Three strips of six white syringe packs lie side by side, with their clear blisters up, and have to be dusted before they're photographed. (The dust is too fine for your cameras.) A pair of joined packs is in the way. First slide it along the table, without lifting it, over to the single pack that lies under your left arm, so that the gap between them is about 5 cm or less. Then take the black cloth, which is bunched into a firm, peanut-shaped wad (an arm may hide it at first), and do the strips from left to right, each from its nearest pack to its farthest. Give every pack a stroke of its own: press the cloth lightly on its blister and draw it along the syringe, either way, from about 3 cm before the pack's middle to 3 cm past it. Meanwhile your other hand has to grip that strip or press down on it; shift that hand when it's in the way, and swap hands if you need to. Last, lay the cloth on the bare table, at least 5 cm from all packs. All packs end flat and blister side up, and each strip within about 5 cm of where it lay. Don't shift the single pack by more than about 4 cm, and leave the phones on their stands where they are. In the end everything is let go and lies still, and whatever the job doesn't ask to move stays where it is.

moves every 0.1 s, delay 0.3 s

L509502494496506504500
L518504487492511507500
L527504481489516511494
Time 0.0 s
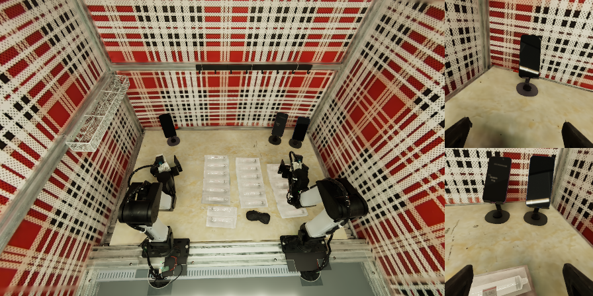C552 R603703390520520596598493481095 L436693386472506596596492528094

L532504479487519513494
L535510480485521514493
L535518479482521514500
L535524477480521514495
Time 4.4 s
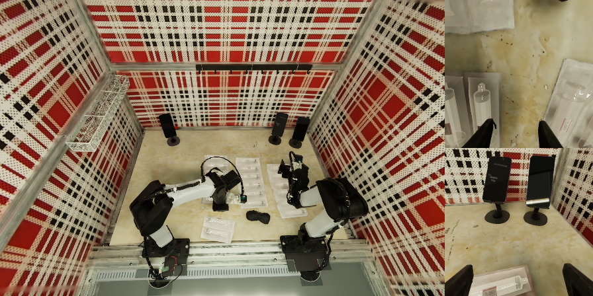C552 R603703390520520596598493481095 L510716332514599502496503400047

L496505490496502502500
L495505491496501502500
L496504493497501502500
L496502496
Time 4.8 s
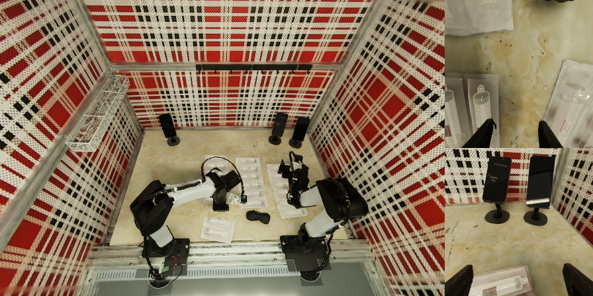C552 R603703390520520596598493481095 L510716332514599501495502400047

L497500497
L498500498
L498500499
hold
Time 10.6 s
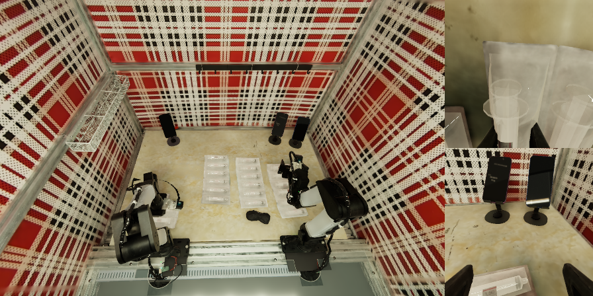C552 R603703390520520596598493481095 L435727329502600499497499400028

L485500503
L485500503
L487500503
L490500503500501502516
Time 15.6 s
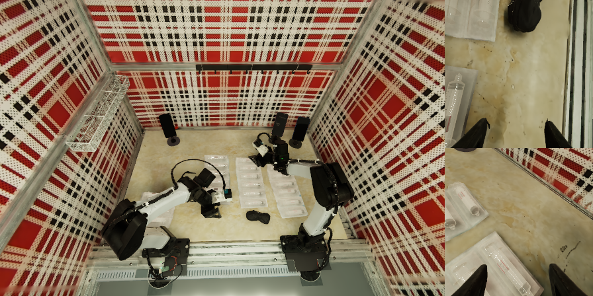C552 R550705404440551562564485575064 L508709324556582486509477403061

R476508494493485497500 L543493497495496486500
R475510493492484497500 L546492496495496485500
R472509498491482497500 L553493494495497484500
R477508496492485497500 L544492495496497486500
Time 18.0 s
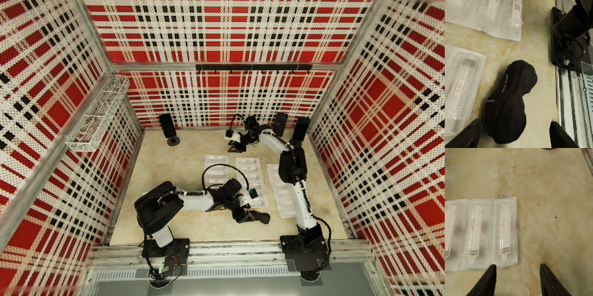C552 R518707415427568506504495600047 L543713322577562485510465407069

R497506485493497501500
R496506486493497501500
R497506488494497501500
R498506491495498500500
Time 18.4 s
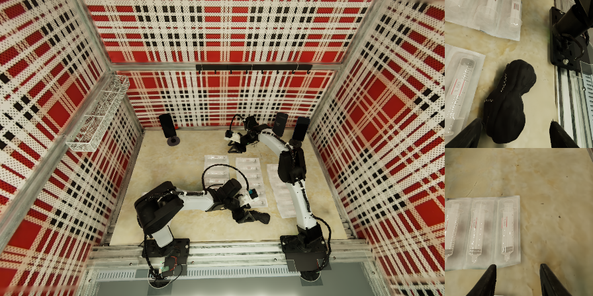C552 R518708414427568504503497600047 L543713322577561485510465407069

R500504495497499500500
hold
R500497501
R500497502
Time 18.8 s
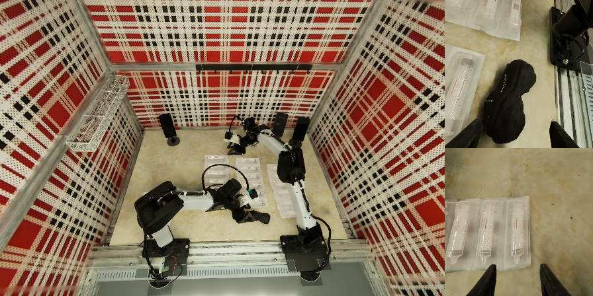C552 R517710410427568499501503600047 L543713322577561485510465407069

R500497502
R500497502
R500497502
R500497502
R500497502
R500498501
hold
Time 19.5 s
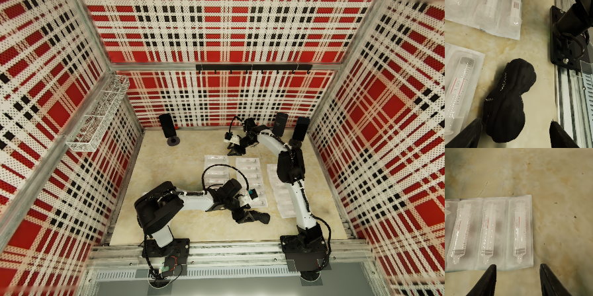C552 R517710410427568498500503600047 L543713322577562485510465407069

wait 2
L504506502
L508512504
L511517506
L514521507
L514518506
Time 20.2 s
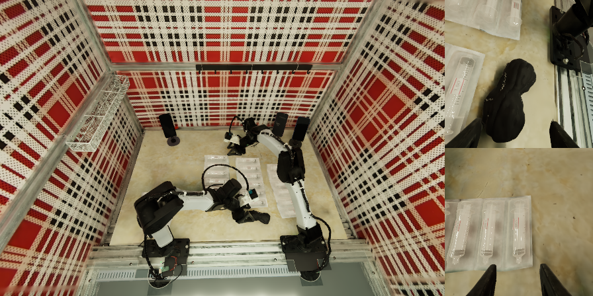C552 R517709410427568499500503600047 L543713322577562485510465407069

L515513505502500498500
L513510504502499497500
L512511504502499498500
L510511504502499498500
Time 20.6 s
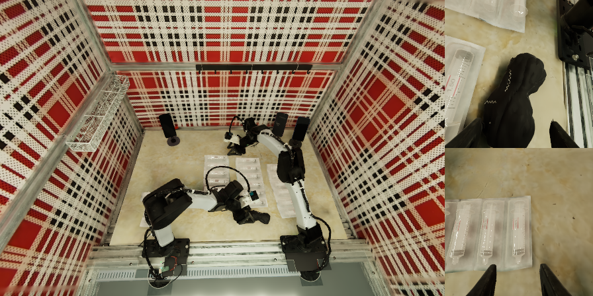C552 R517709410426568499500502600047 L545720322576563483510464407069

L507512504
L506510504502498500460
L504508504502498500460
L504508504502498500460
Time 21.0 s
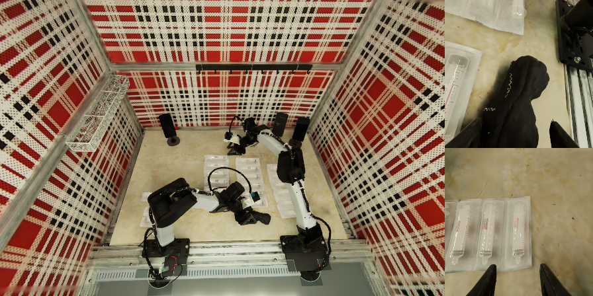C552 R517709410426568499500502600047 L547721322577562483508464407069

L498514505501497504468
L495518504500497506476
L490525501498497509484
L490524499497497509484
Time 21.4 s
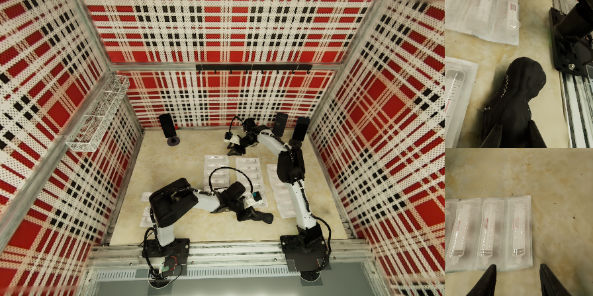C552 R517710410427568499500502600047 L551717323582556484504467406016

L490524499497497509484
L489509499497497509490
L489494499497497509490
L489491499497497509490
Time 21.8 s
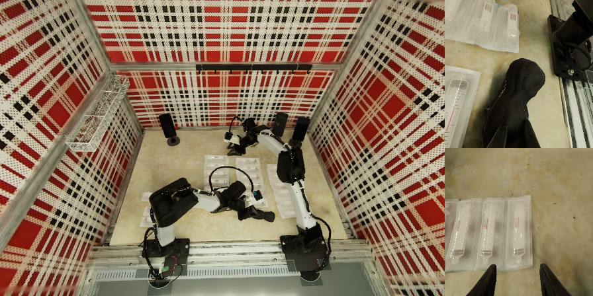C552 R517710410427568499500503600047 L551717323582555484504467406016

L487479499497498507486
L488467499498499504488
L489455501499499502489
L481457508501498498500
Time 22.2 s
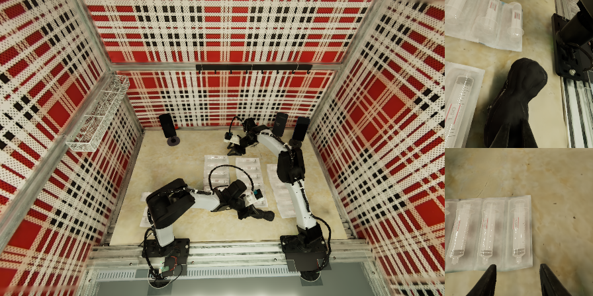C552 R517710410427568499500503600047 L549715323579560486509467406011

L473462515503497494500
L465471520504496492500
R500500500 L500500500500500500500
L500500500500500500500
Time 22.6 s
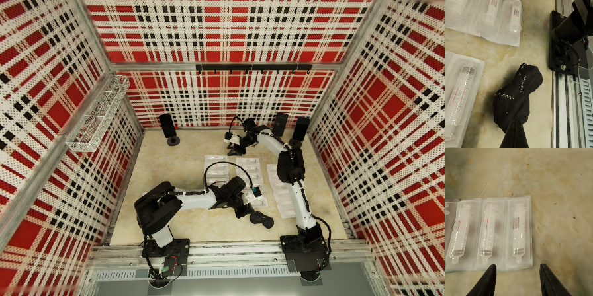C552 R517710410427568499500503600047 L543707325576564488514466407000

L507497498
L501485506502499495500
L503482508503499494500
L504482505503500494500
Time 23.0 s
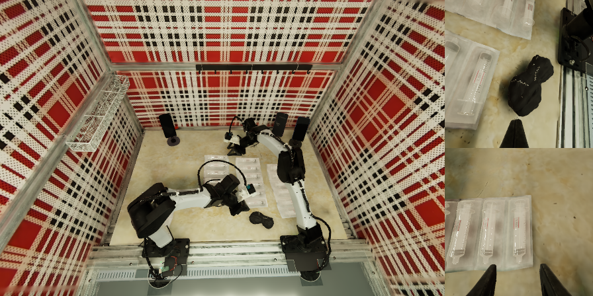C552 R517710410427568499500503600047 L539710325573567489518465408000

L504482504503500494500
L504482504503500493500
L504483504503501494500
L504487503502501495500
L504491502501501496500
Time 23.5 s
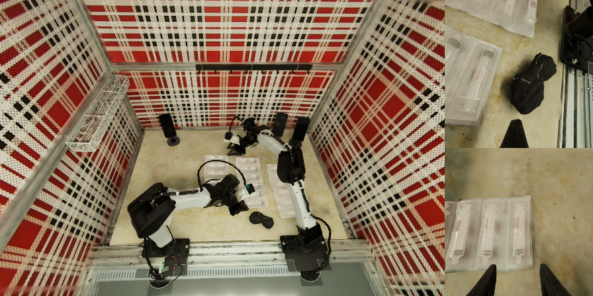C552 R517710410426568499500502600047 L539709326574567491519466408000

L505494500501501497500
L504494500501501497500
L503495500
L502497499
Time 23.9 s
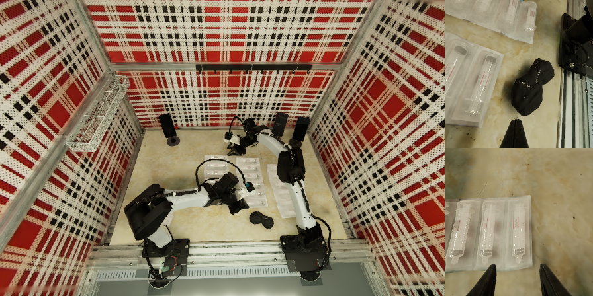C552 R517710410427568499500502600047 L539707327576565492519466408000

L501498499
hold
hold
hold
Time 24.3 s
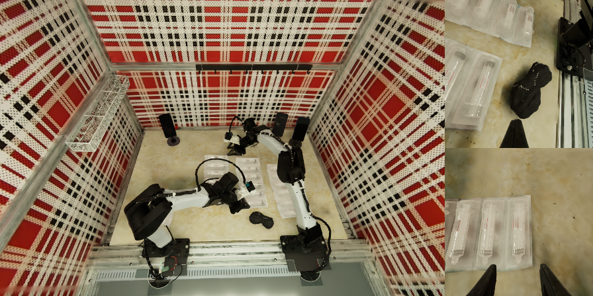C552 R517710410427568499500502600047 L540706328577563492518467407000

hold
L504502498504507499516
L507503497508513498516
L511503496512518497529
L513506496514521497518
L513509495515522498526
L512510494516522498517
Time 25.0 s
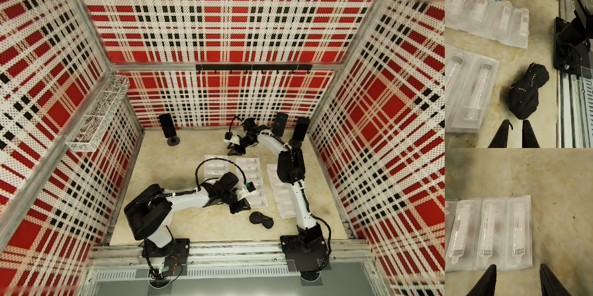C552 R517710410427568499500502600047 L541705327578562489510471405023

L511510493515522498525
L509511492513521499517
L507512491511518500509
L506513490510517501517
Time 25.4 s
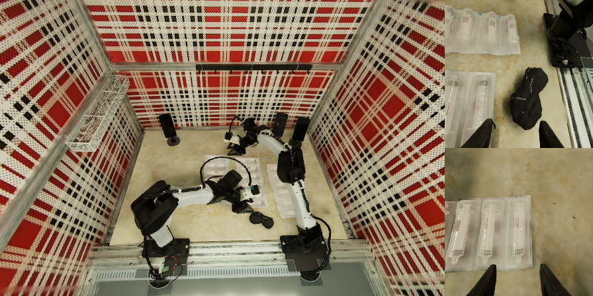C552 R517710410427568499500502600047 L545705327578560484491487401056

L505513489509518501517
L505514490508517502509
L502513492505512502500
L499514492502508503500
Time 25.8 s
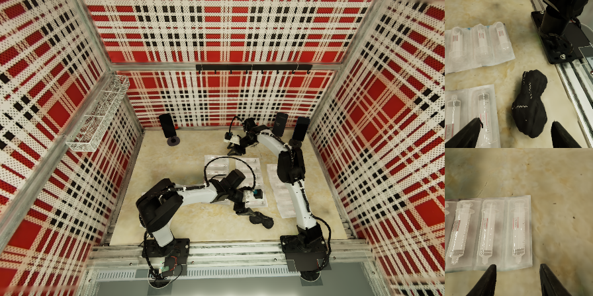C552 R517710410427568499500502600047 L548705326578560480475500403081

L498513492499505504500
L498513492498504505500
L498513492498503505500
L498513493497503504500
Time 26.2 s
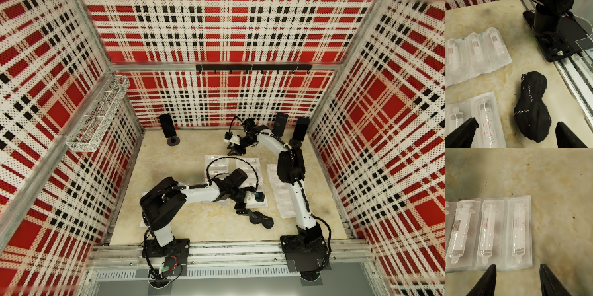C552 R517710410427568499500502600047 L549705326577560478468507406081

L498512495498502504500
L498508497498501503500
L499502499
hold
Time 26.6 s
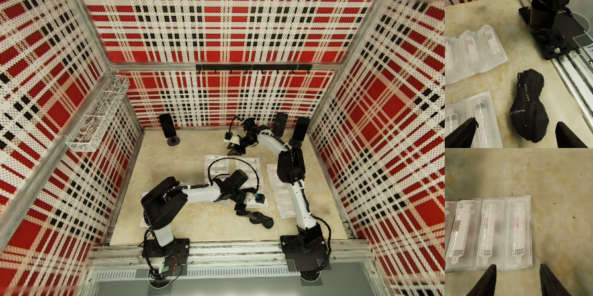C552 R517710410427568499500502600047 L549707325575562475465504406081

hold
hold
hold
L503509496499502501500
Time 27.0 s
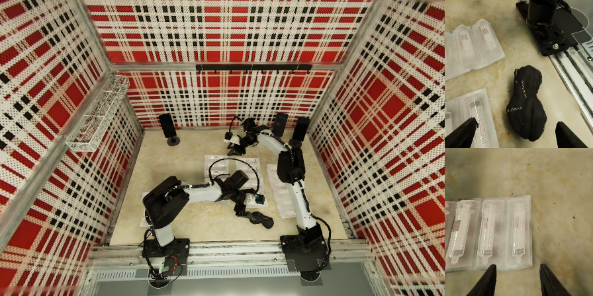C552 R517710410427568499500502600047 L548708324574563474465503406081

L505517492499504502500
L507524490498505503500
L508524491499504503500
L509519495500503501500
L510514497501502499500
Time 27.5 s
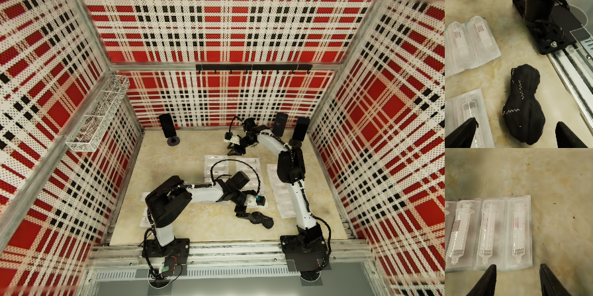C552 R517710410427568499500502600047 L549713322570565470462499408081

L508508500502501497500
L507507502502501497500
L507507502502500497500
L505509501
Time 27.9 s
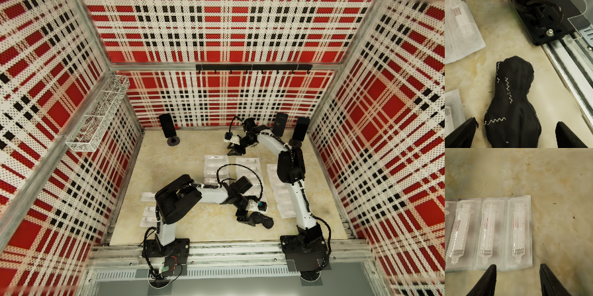C552 R517710410427568499500502600047 L550719319567566467459496409081

L505510500
L504510500
L503509500
L501510500
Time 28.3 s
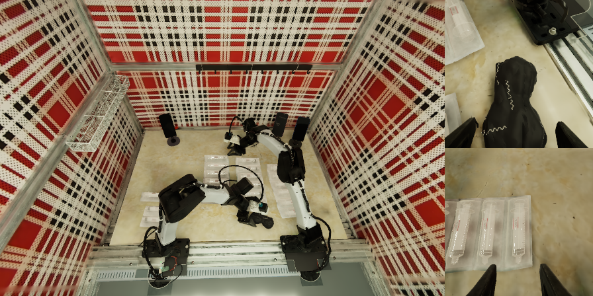C552 R517710410427568499500502600047 L552721319568565467458498409081

L501510500
L500509500500499500460
L498508500500499501460
L498506500500499501460
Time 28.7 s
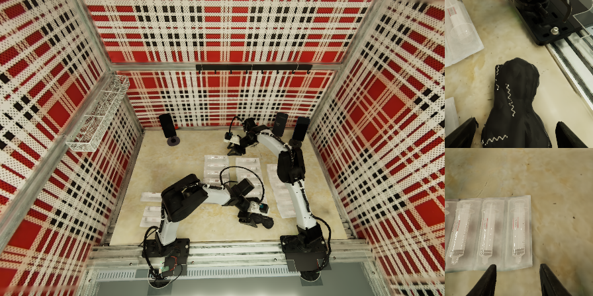C552 R517710410427568499500502600047 L553723319569565467458499409081

L498506500500499501460
L498506500500499501460
L498506500500499501460
L498505500
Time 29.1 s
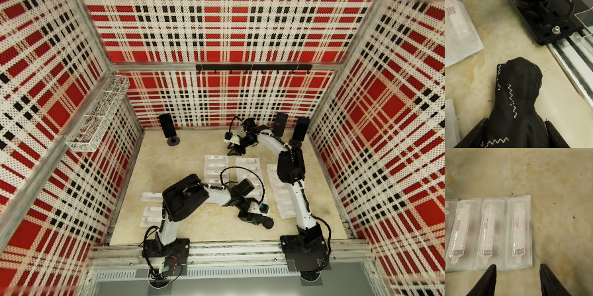C552 R517710410427568499500502600047 L553723319569565467458499409056

L497505500
L497505500
L497505500
L497505500
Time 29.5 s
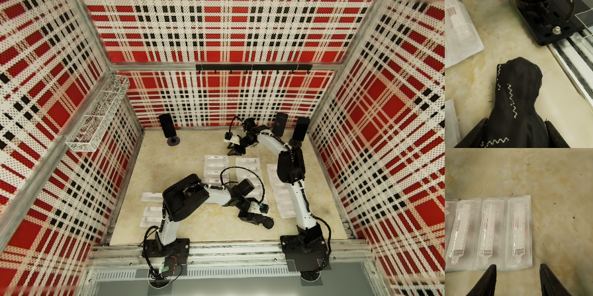C552 R517710410427568499500502600047 L554723319569564467458500409056

L497505500
L497505500
L497504499
L497504500
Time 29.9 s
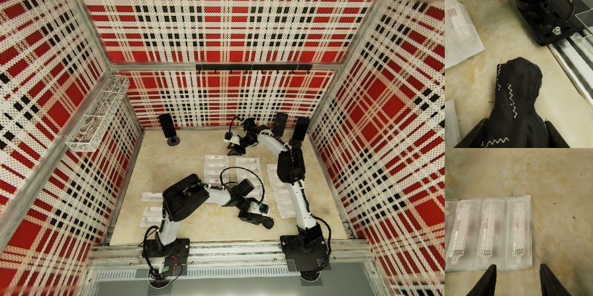C552 R517710410427568499500502600047 L554723319570564468458500409056

L497504499
L497504499
L497504500
L497504500
L497504499
L497504500500499502514
L497503501500499502512
L497503501500499502511
L503493502
L504492503500500497460
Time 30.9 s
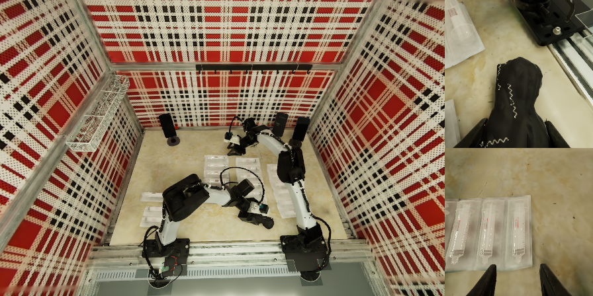C552 R517710410427568499500502600047 L552726319568566468459498409068

L504492503500500497460
L504492502500500497460
L504492502500501497460
L504492501500501497460
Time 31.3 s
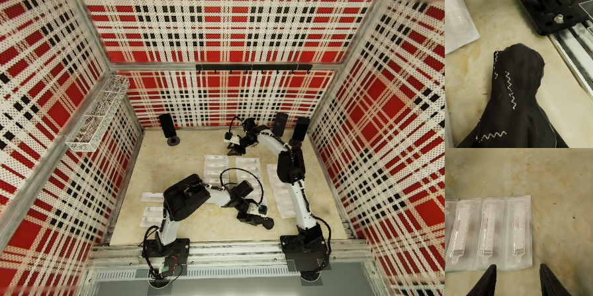C552 R517710410427568499500502600047 L552726319568566468459498409054

L504492501
L504492500
L504492500
L504492500
L504493500
L504493500
L504493501
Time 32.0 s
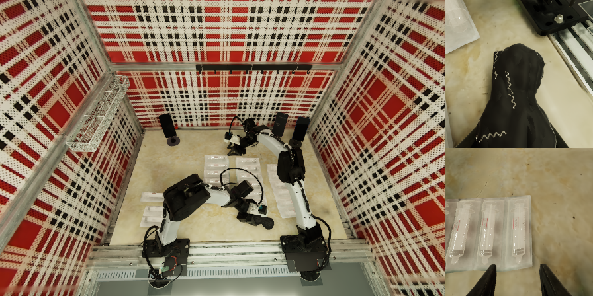C552 R517710410427568499500502600046 L552726319567567468459498409054

L504494501
L504494502
L503495502
L502496501
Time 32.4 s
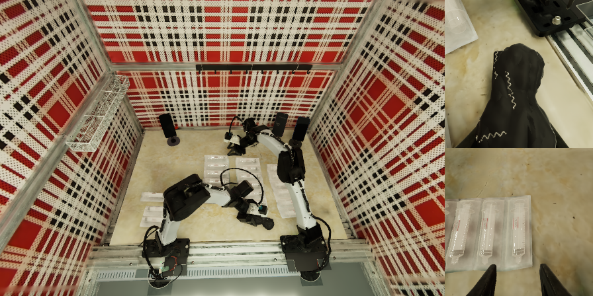C552 R517710410427568499500502600046 L552726319568566467458497409054

L502497501
L501497501
L501497501
L501497501
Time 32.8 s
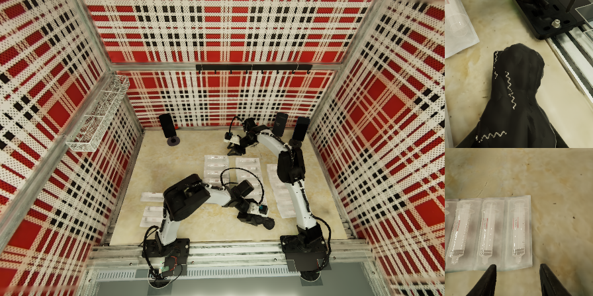C552 R517710410427568499500502600046 L553725319568565467458498409054

L501498501
L501498501
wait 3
L500505500
L499508500
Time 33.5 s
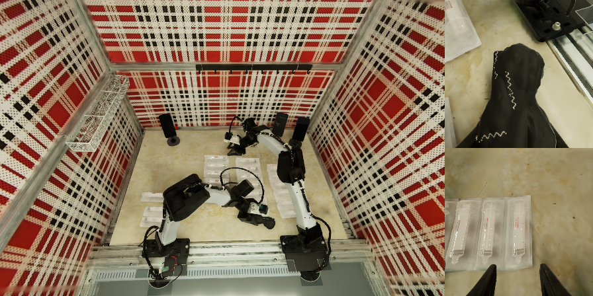C552 R517710410427568499500502600046 L553724319569565467458499409054

L499509500
L498510499
L497511498
L496511498499500503514
L495512497499500503513
L495512497499500503511
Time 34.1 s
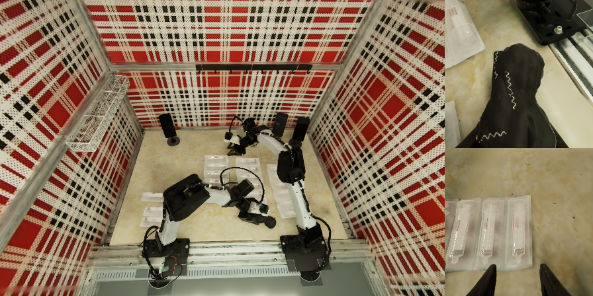C552 R517710410427568499500502600046 L554724320570564468458501409054

L495511497499500503500
L496511498499500503500
L497508499499500503500
L500500499
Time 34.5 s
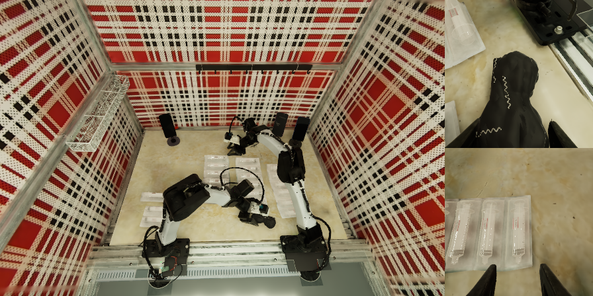C552 R517710410427568499500502600046 L554724320570564468458501409066

L503492498
L503492499
L503492501
L503492501
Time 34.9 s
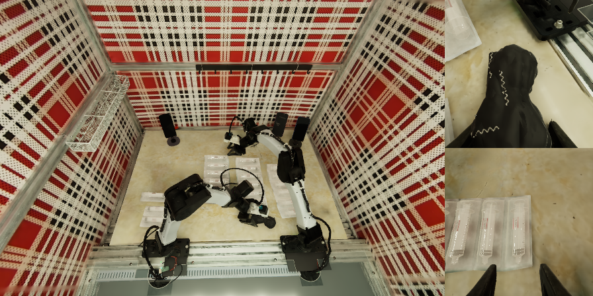C552 R517710410427568499500502600046 L553726319569564467458500409066

L503492501
L503492501
L503492501
L503492501
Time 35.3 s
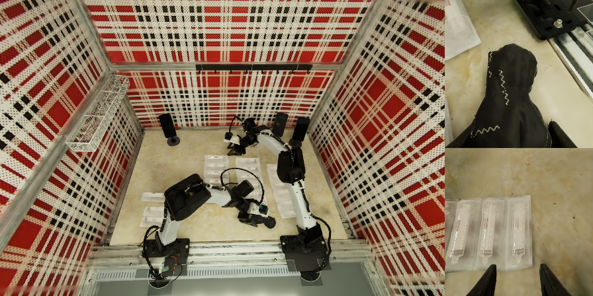C552 R517710410427568499500502600046 L553726319569565467458499409066

L503493501
L503493502
L502494502
L502494502
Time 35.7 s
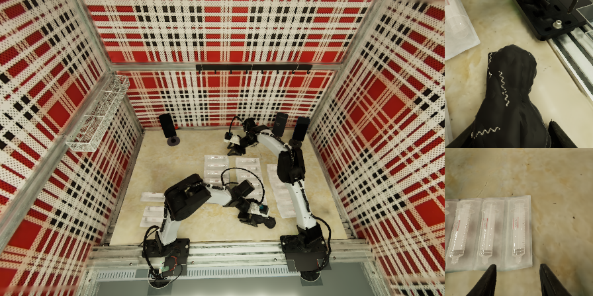C552 R517710410427568499500502600046 L553725319568565466457498410066

L502496502
L501498501
hold
hold
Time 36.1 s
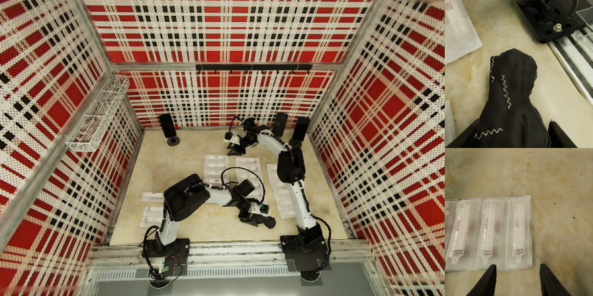C552 R517710410427568499500502600046 L554724319568565467458499409066

hold
L502501500
L504501501
L504501501
L503502501
L501504500500500500460
L500505500499500501460
L500505499499500501460
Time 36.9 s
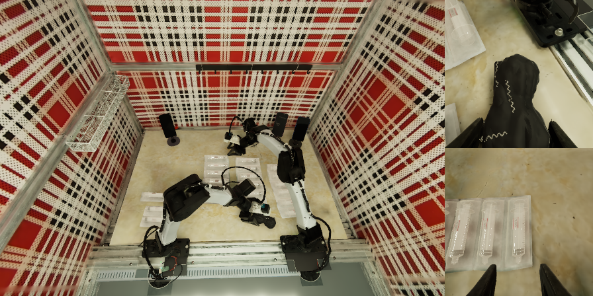C552 R517710410427568499500502600046 L555723320569565468458500409066

L500505499499500501460
L500504500499500501460
L500491500
L500477499
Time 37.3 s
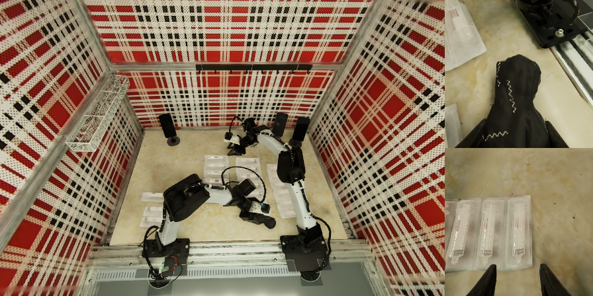C552 R517710410427568499500502600046 L555723320569565468458500409055

L497463500500499500490
L494451501
L492445501501498498490
L481456508500494497490
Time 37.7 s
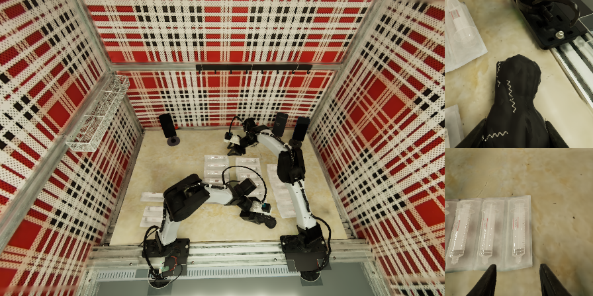C552 R517710410427568499500502600046 L555721320568566468459498409055

L467471513499490498490
L457485515498487499490
L452495518497485499490
L454497518498485497490
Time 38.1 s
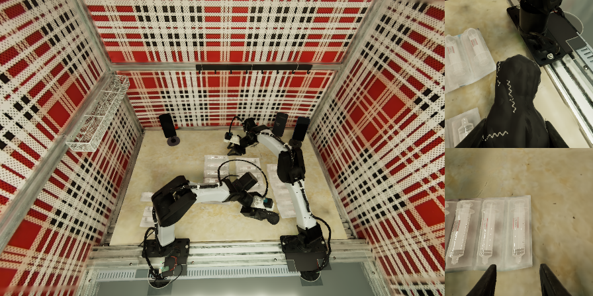C552 R517710410427568499500502600046 L553706321572563471461502408055

L458496519500485495490
R493506500 L460493520501486493490
R487513500 L461491521502486492490
R482518500 L461491520502486492490
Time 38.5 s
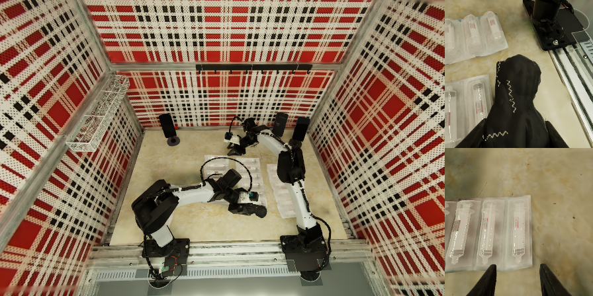C552 R517710410427568499500502600046 L538706327575563481477498403055

R481524501 L461492518501487492490
R483531502 L461492516500488491490
R486536503497501498500 L462492515500489491490
R490541504496502498500 L462493514500489491490
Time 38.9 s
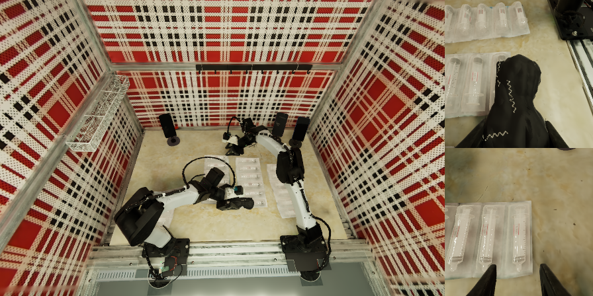C552 R512709410426567499499500600046 L524706334580560496495501400055

R492541504497502498500 L462493513501490491490
R493536504498502498500 L462494512501490492490
R495535503 L463496514502489492490
R497537502497501498500 L464499514502488492490
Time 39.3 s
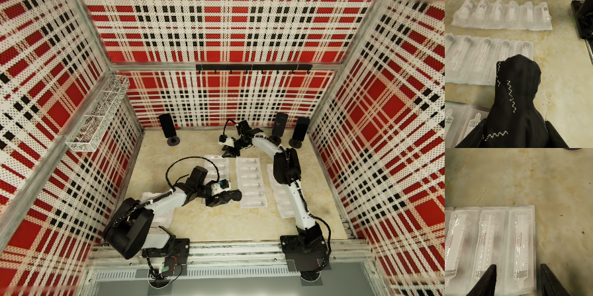C552 R509715409426567499499500600046 L511705341582556510512499401055

R499538501497501498500 L473501510502491492490
R500537501496501498500 L500504504502496494490
R500534500497501498500 L525505500503500494490
R500531501497501498500 L536508499503501495490
